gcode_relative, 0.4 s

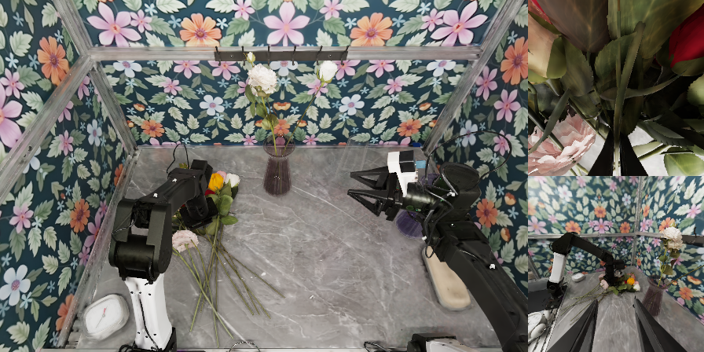R 293 -135 353, 30 95 0, 95 -30 -1, 47. L 381 256 31, 4 1 -100, 46 -89 2, 7. Camera -119 61 886, 63 0 -77, 0 -100 0

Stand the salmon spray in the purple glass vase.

T1 G91 G1 X0.0 Y0.0 Z0.0 A0.0 B0.0 C0.0 S45.5
T2 G91 G1 X-1.1 Y0.1 Z-0.5 A-0.2 B-0.2 C0.1 S0.5
